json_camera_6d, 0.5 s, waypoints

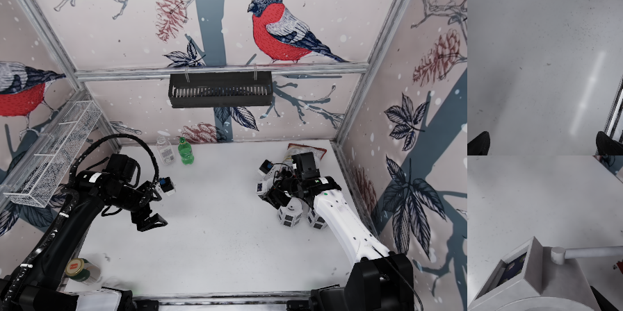R 127 118 810, -51 15 85, 58 -66 47, 78. L -232 174 734, 48 44 76, 38 67 -64, 94. Camera 895, -3 -65 -76
{"right": {"position": [0.127, 0.118, 0.810], "rotation": [-0.634, -0.732, -0.248, 0.583, -0.664, 0.468], "gripper": 0.078}, "left": {"position": [-0.232, 0.174, 0.734], "rotation": [0.788, -0.596, -0.155, 0.382, 0.670, -0.636], "gripper": 0.094}}

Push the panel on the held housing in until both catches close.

{"right": {"position": [0.190, 0.151, 0.817], "rotation": [-0.861, -0.499, 0.095, 0.466, -0.703, 0.538], "gripper": 0.066}, "left": {"position": [-0.232, 0.174, 0.734], "rotation": [0.788, -0.596, -0.155, 0.382, 0.670, -0.636], "gripper": 0.095}}
